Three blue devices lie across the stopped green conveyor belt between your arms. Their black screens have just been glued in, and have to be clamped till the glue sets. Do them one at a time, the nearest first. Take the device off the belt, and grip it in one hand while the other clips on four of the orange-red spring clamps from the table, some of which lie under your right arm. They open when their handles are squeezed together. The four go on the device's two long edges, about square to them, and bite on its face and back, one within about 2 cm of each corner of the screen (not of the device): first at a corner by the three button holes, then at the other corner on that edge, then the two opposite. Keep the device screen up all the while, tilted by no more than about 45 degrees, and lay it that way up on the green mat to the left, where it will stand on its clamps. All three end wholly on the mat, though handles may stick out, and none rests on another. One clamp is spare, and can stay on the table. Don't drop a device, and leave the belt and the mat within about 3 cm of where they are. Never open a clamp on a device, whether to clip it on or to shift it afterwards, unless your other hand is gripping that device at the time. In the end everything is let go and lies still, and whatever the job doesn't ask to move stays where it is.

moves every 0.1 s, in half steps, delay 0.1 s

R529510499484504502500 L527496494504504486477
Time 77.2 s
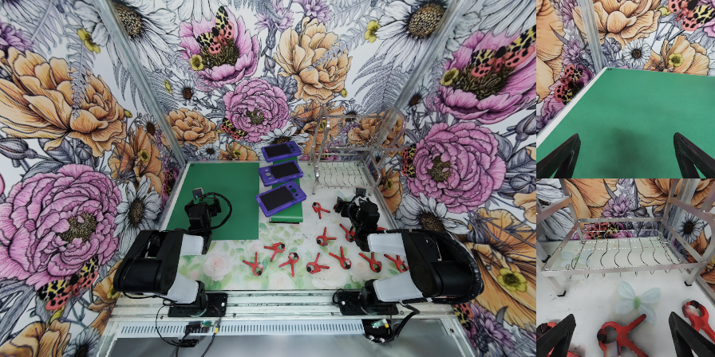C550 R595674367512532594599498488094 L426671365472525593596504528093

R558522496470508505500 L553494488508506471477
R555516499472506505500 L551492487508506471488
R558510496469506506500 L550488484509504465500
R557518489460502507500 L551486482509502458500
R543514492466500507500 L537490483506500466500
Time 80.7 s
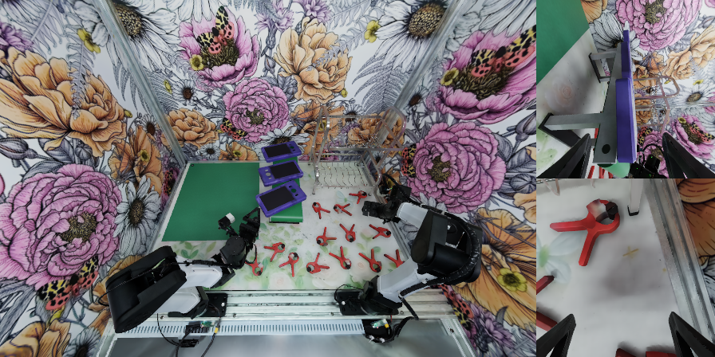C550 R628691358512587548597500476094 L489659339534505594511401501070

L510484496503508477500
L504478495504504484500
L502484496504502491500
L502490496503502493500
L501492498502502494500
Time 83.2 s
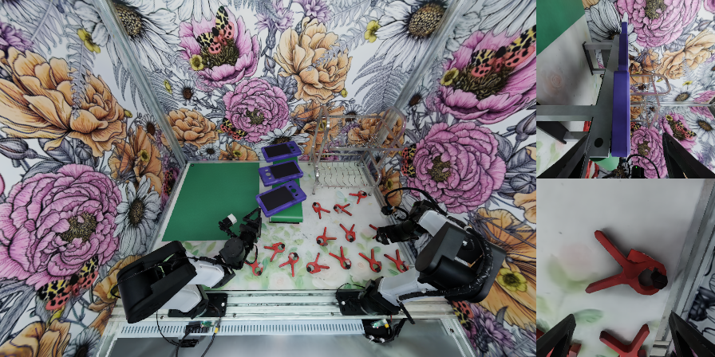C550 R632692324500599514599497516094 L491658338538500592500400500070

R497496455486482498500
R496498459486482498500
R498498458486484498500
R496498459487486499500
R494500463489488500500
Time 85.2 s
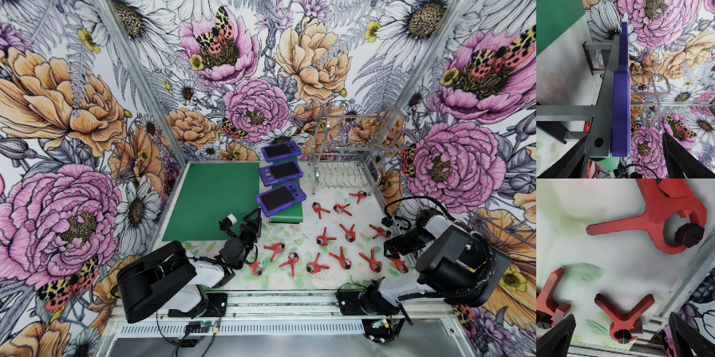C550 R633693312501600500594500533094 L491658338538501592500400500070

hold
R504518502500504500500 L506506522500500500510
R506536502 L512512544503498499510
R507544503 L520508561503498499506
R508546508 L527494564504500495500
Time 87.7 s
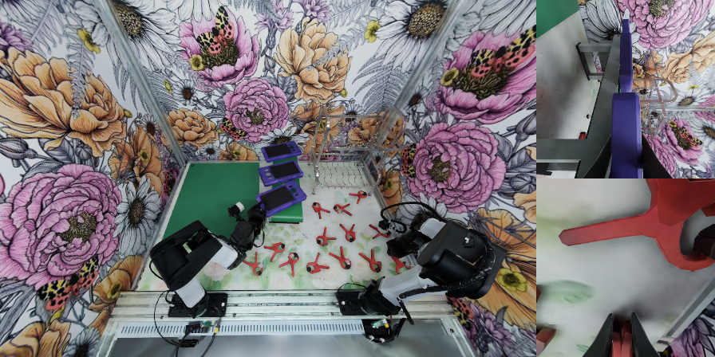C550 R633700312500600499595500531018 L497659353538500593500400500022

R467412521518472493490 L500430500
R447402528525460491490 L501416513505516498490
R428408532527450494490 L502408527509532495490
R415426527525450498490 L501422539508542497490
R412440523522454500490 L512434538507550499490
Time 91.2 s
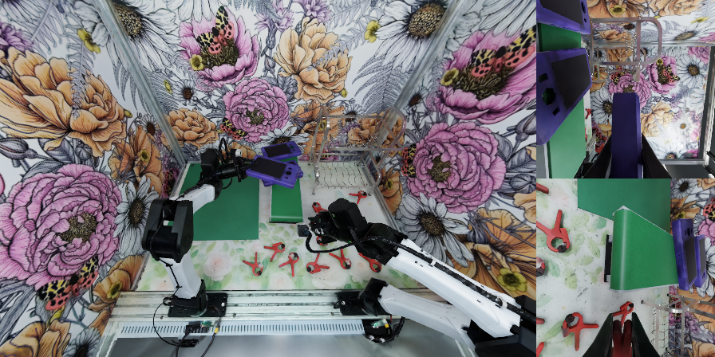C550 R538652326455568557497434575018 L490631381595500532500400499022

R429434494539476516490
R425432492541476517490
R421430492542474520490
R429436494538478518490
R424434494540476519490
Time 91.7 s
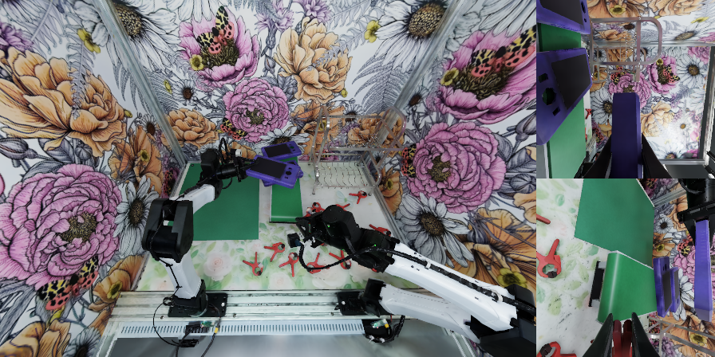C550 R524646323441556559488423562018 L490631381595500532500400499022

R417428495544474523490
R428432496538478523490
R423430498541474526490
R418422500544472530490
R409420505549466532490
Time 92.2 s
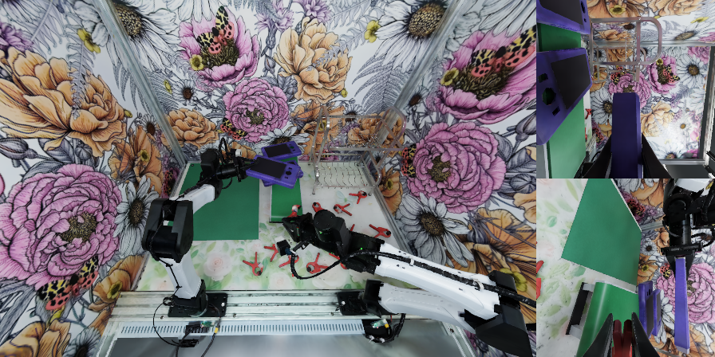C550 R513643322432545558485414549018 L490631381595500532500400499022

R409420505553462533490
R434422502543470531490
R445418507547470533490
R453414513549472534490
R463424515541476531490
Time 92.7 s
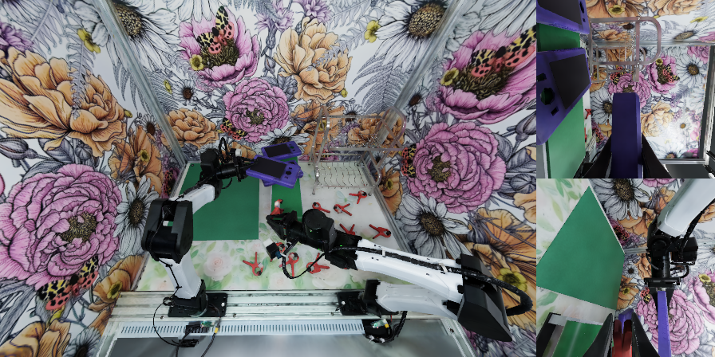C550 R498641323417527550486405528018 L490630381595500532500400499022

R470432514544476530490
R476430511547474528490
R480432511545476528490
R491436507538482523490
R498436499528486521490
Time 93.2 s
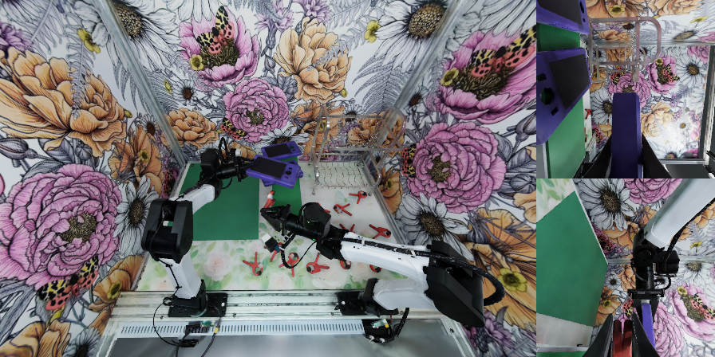C550 R493639329410512542492401511018 L490630381595500532500400499022

R504440500523490518490
R509448504520492515490
R510456507517494511490
R507460503515496511490
R503462497515496511490
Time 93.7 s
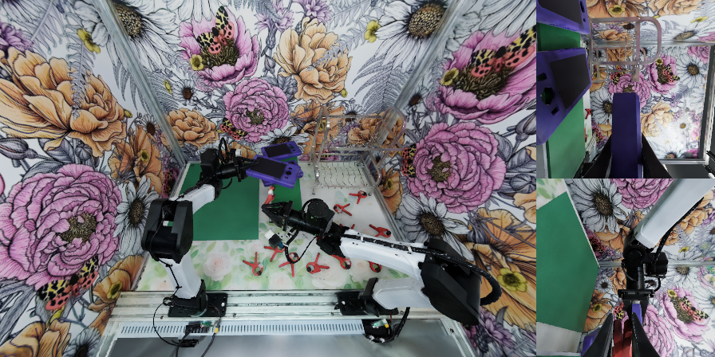C550 R495636331408507539495400506018 L490630381595500532500400499022

R500462496513496510490
R500462496513498510490
R501462498513498510490
R501462498513500510490
R501466498511500509490
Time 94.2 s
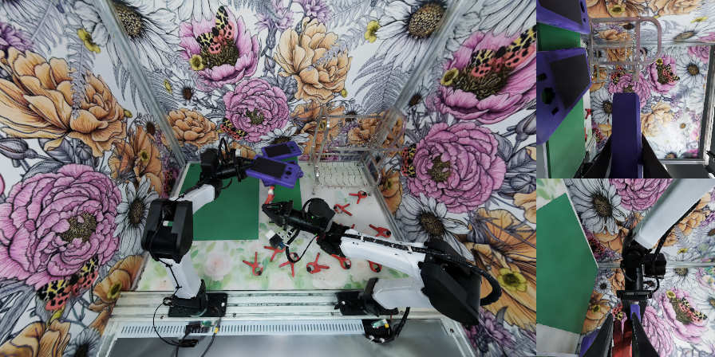C550 R495635331408505538496400504018 L490630381595500532500400499022

R501472498509500508490
R501478498507500505490
R501484498
R501490498
R501492498
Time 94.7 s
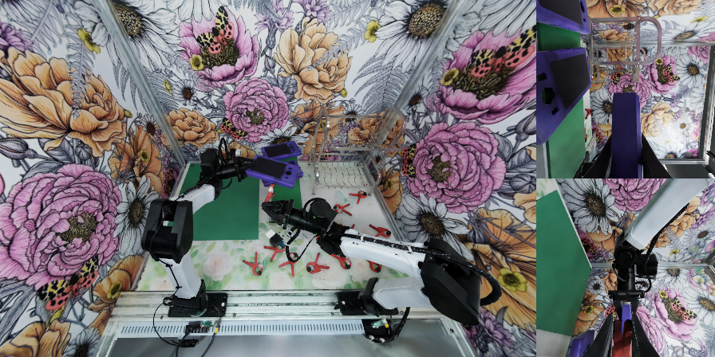C550 R495632331408501538499400500018 L490630381595500532500400499022

R501492498
R500494500
hold
hold
hold
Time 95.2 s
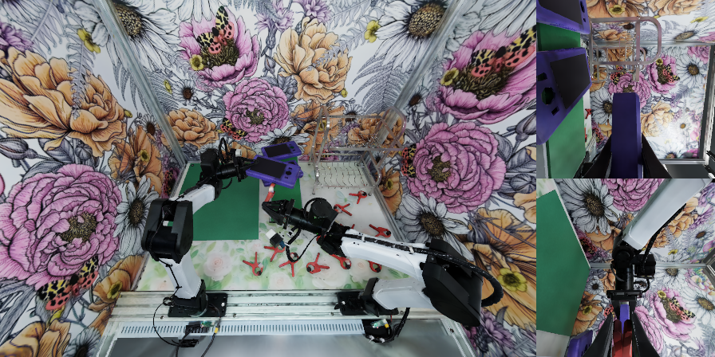C550 R495631330408500538499400500018 L490630381595500532500400499022

R509498510503500499490
R518500519505500498490
R524500525505498498490
R526500526
R526500522
R524500519
R523500516
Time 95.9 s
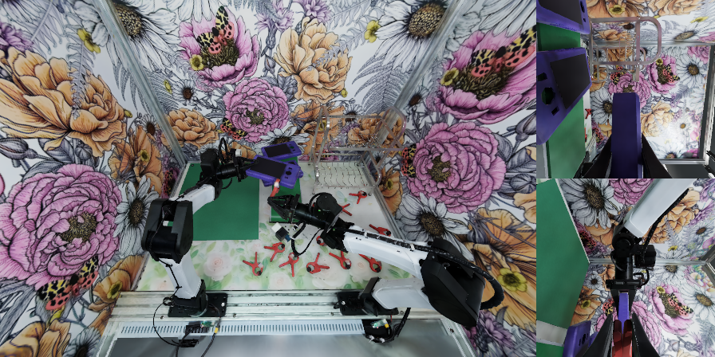C550 R500631336408500539499400498018 L490630381595500532500400499022

R521500513
R514500508
R509500504
hold
hold
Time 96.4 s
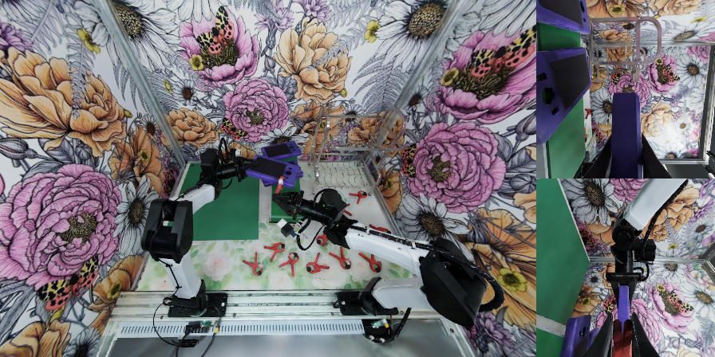C550 R504631339408500538499400498018 L490630381595500532500400499022

R502500501503498499540
R502500501503498499540
R503500503500498500534
R502500501500500500507
R501500503
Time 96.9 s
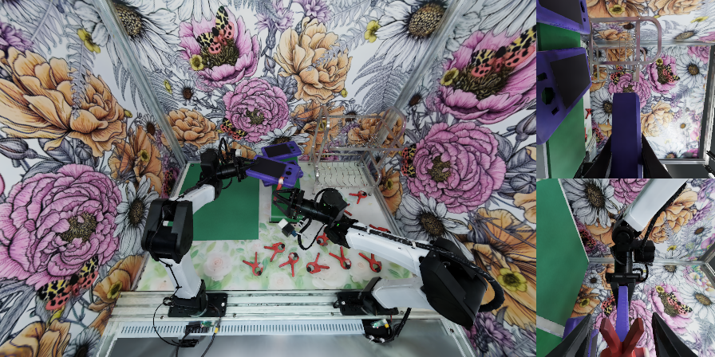C550 R504631339407500537499400497060 L490630380595500532500400499022

hold
R503502477
R508502451
R506516435488506488500
R498540432474510474500
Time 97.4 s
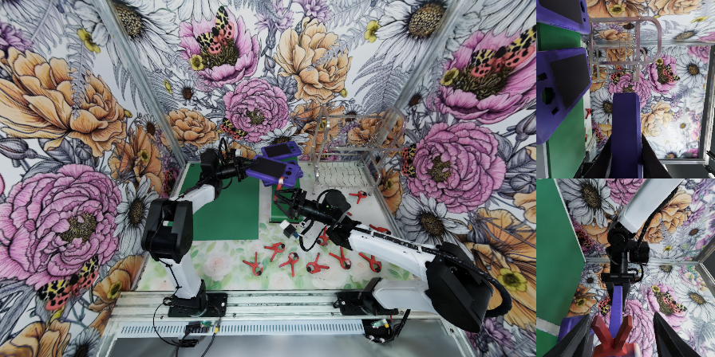C550 R505629337407498537500400495062 L490630380595500532500400499022

R491564449464516463500
R494594467458522452500
R493606486455528446531
R492610492455530446531
R491608496457530447516
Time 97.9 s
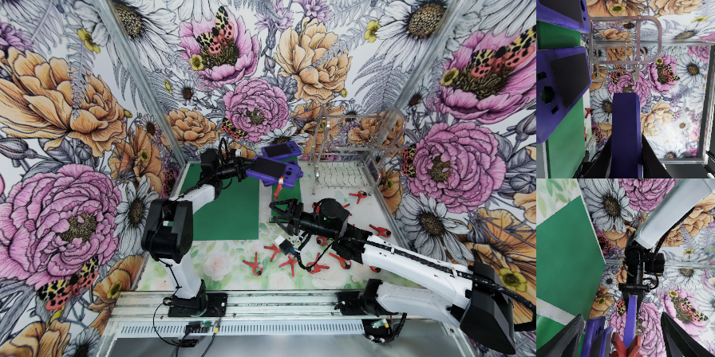C550 R502631324410516540486401507077 L490630380595500532500400500022

R489612500457530447500
R492616499457530447500
R497614492457530447500
R504606486459532448500
R510602482461532449500
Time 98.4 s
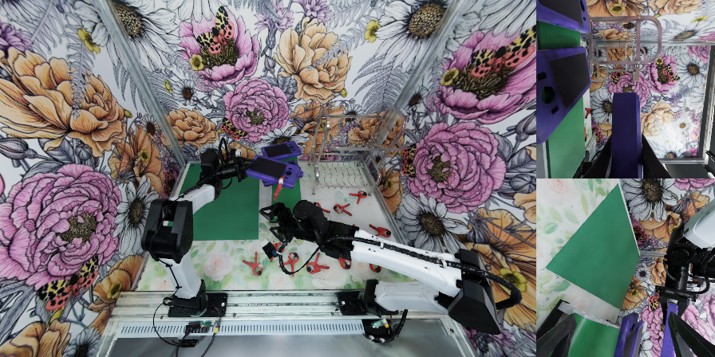C550 R497645323425550545462413532092 L490630380595500532500400499022

R518600479464532448500
R522600479464532448500
R525598476464532446500
R526596474464532446500
R530596471467530445500
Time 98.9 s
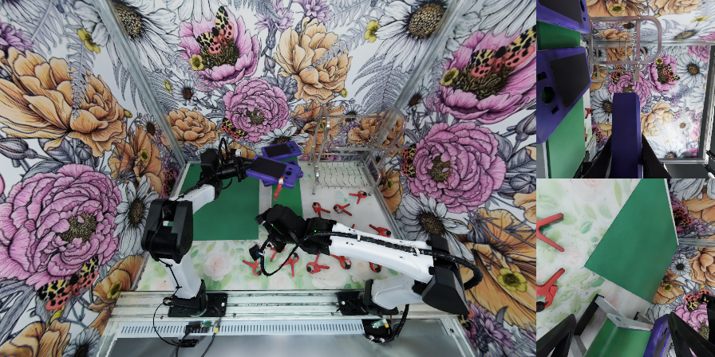C550 R495656320448574543449433553092 L490630380595500532500400499022

R531594468467530445500
R536594465468530443500
R538590462468532443500
R542588461469532441500
R548586459469530441500
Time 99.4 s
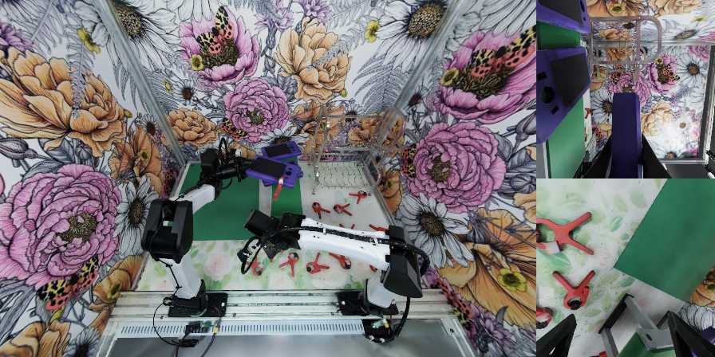C550 R493668317475590534445457571092 L490630380595500532500400499022

R552588464469530439500
R554588464469530439500
R551570467477522451500
R553562468478520454500
R552554470480518459500
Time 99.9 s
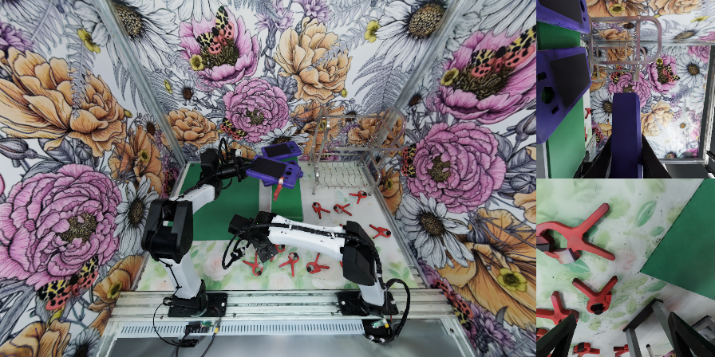C550 R494680315501597524449480584092 L490630380595500532500400499022

R542552472480516461500
R544556473481514462500
R546546474482512466500
R545538476486508472500
R540534478489506476500
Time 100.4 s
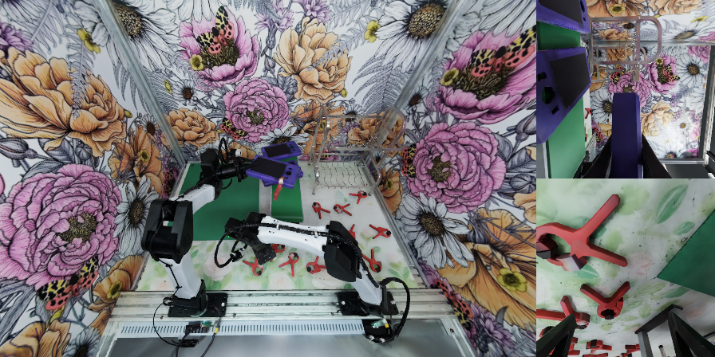C550 R495686314513598517454491588092 L490630380595500532500400499022

R537536479492504479500
R536542481492504479500
R536546481492502479500
R538544481492502479500
R538542481490502476500
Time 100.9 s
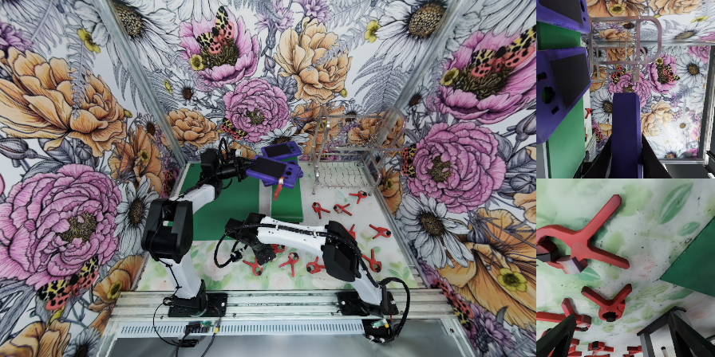C550 R495687314513598516455491589092 L490630380595500532500400499022

R538538481490502476500
R536536481492502477500
R536530481492502479500
R536528481492502479500
R536526483493502482500
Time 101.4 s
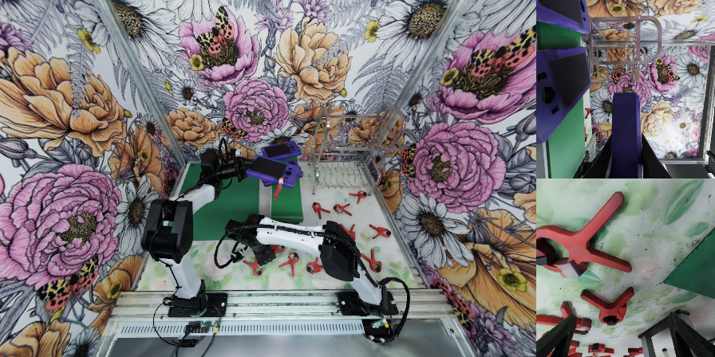C550 R496689314515598515455493589092 L490630380595500532500400499022

R532520485494502484500
R520508489496502490500
R509500495
hold
R496496500
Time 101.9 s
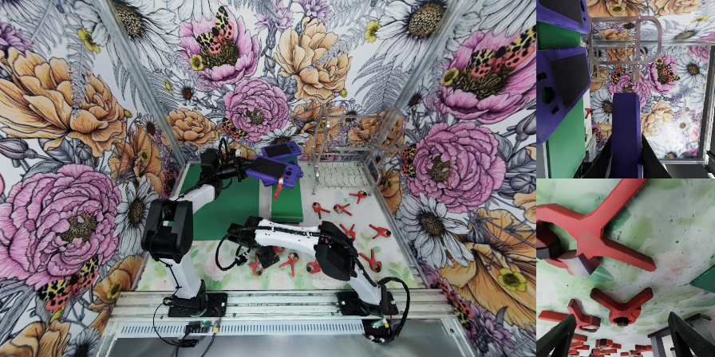C550 R501693312524596512456500590092 L490630380595500532500400499022

R496496500
R495496502
R495498502
R493498501
R495498502
R496498500
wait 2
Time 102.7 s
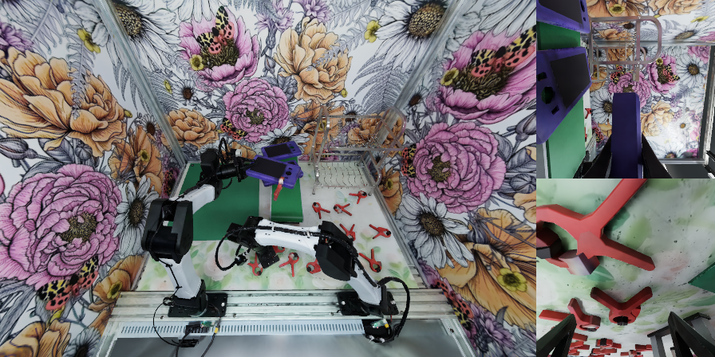C550 R501692312523597512456499590092 L490630380595500532500400499022

R498518499
R497536497
R497546497
R502552496
R502542496
R501528498
R499516497
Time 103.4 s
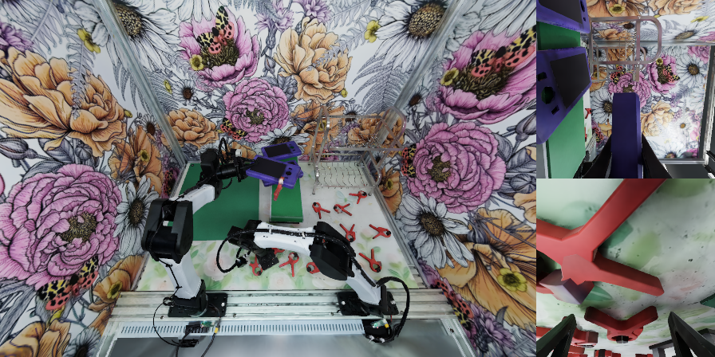C550 R500698312523597512456500590092 L490630380595500532500400499022

R501512498
R503512497
R504512495
R506512496
R506510496
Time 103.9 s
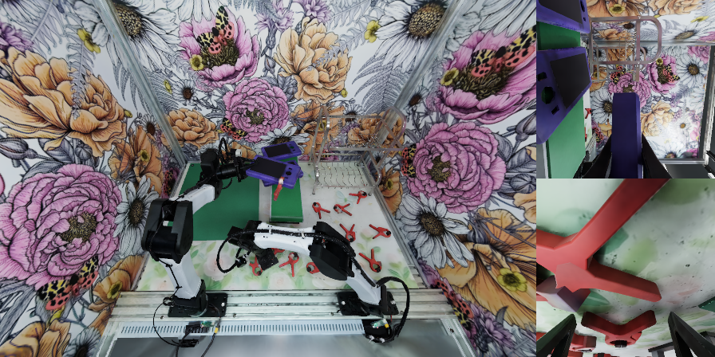C550 R500699312522597512456499590092 L490630380595500532500400499022

R503506497498502499460
R500502500500502500460
R500500500500502500460
R502502501500500500460
R501502503500500500460
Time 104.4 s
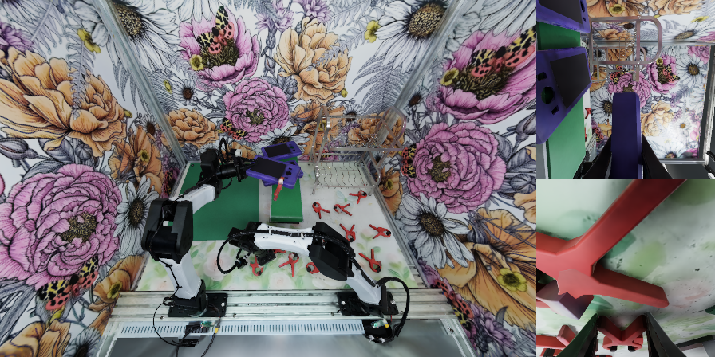C550 R500700311523597512456499590037 L490630380595500532500400499022

R502502501500500500473
R502502501500500500483
R502502501500500500483
R502500501498500499483
R502480501
R504458502
R487434495509494510490
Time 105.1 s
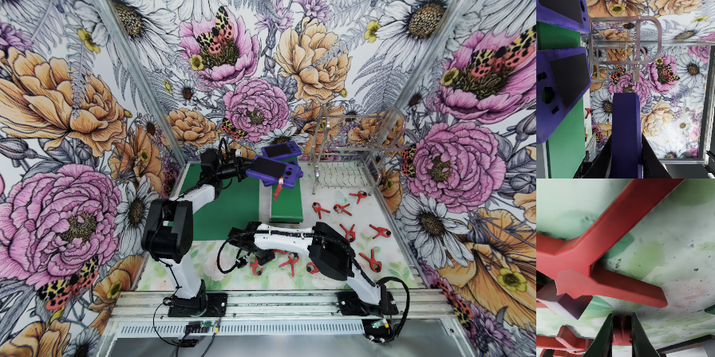C550 R500700311523597512456499590018 L490630380595500532500400499022

R472414488521488522490
R453398487532484533490
R439386485539480542490
R425390492541482548490
R424400500541484548490
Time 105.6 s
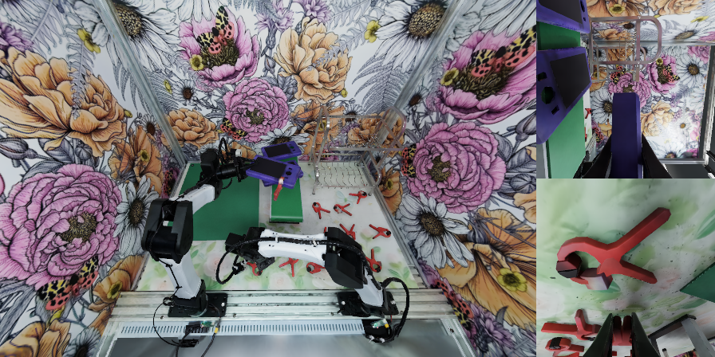C550 R496690306511597523449486585018 L490630380595500532500400499022

R423406513541486546490
R422404519543486547490
R423394533544484549490
R426384540545484552490
R429374555547484553490
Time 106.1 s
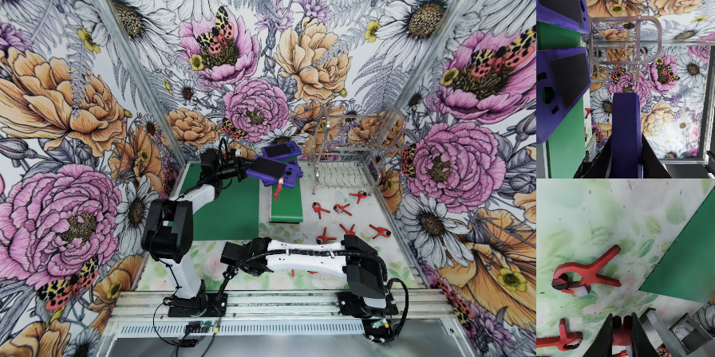C550 R485681306488591541447459574018 L490630380595500532500400499022

R432366562549486553490
R435362570551486554490
R440358575551488554490
R444354576553490555490
R455370561541494546490
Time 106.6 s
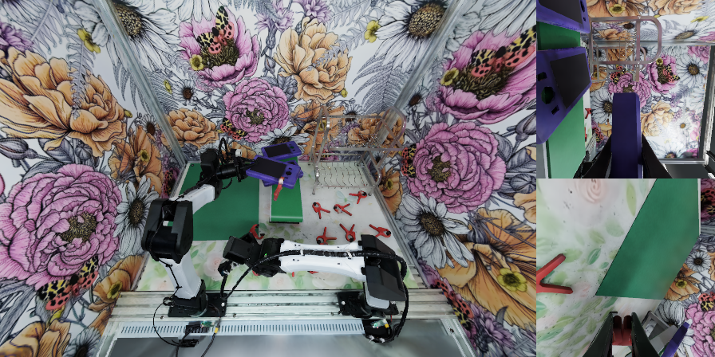C550 R476669314464574556451434557018 L490630380595500532500400499022

R456364557541494546490
R455354555544494549490
R457342560548494555490
R468356549541496548490
R473348554542496550490
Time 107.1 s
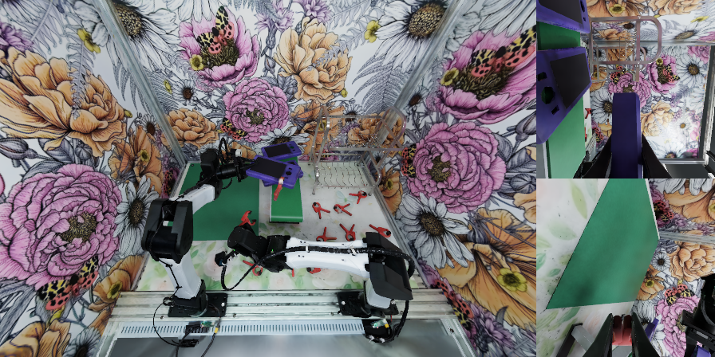C550 R470660322448556565461417540018 L490630380595500532500400499022

R477340555545496554490
R483356545537498546490
R485354550540496549490
R487350555545494554490
R495360559545494554490
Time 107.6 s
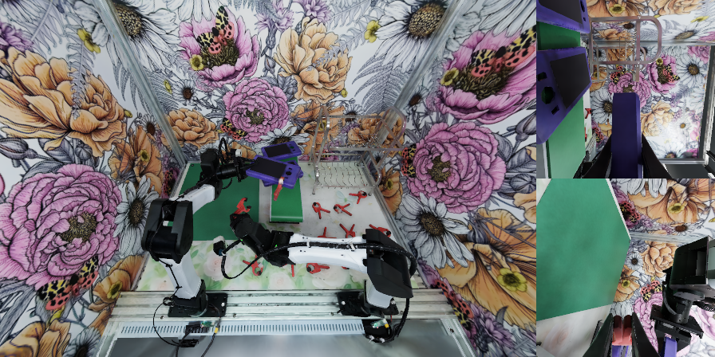C550 R466650331439536570473407524018 L490630380595500532500400499022

R499368554542496550490
R498380540538496544490
R497398527532496537490
R498414521527498533490
R500428515521500526490
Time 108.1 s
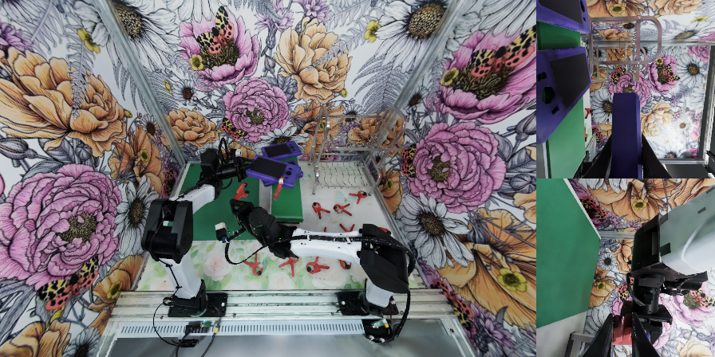C550 R466640339433513573489401508018 L490630380595500532500400499022

R504432517517500522490
R509436519515500521490
R512438523514500519490
R514440523512502518490
R508442517510502517490
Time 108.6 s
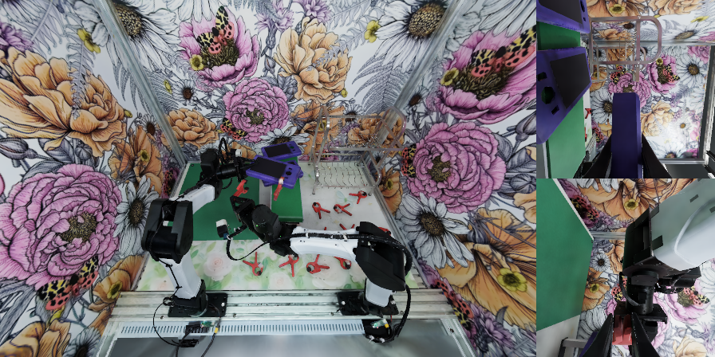C550 R466638342432508572493400504018 L490630380595500532500400499022

R505444509510500517490
R504444506510500517490
R504444506510502517490
R506444507510502517490
R506444507510502517490
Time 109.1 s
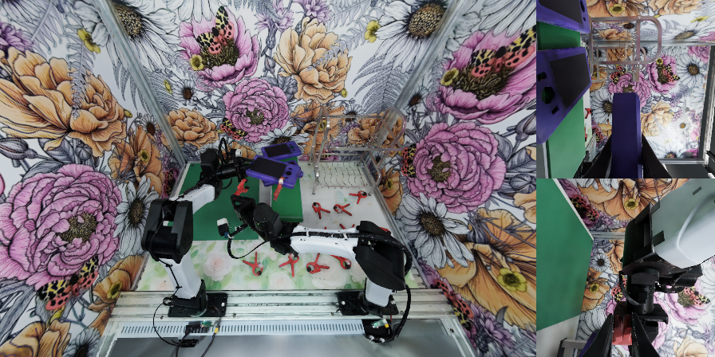C550 R467638343431508572493400504018 L490630380595500532500400499022

R506446507511502515490
R505454504508502512490
R504462502507502509490
R502470501504500506490
R501474498502500505490
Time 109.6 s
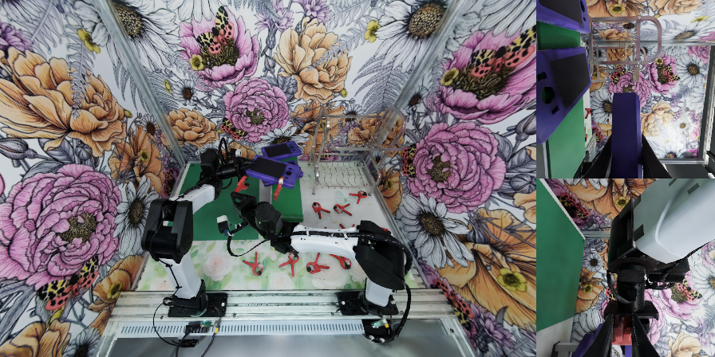C550 R467634344431502573498400501018 L490630380595500532500400499022

R501478498
R501482498
R503486499
R501490498
R501494498
